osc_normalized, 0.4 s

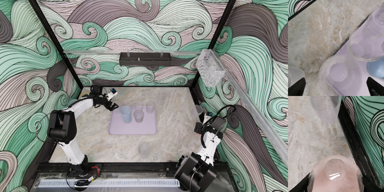R 226 -464 125, 55 -21 -81, -34 -94 1, 72. L 447 174 122, 44 -48 -75, -74 -67 0, 96. Camera -130 -64 879, 65 0 -76, 0 -100 0

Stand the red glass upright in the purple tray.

[0.138, 0.341, 0.016, -0.003, 0.003, 0.276, -0.36, 0.046, 0.103, 0.037, 0.019, 0.019, 0.126, -1.00]
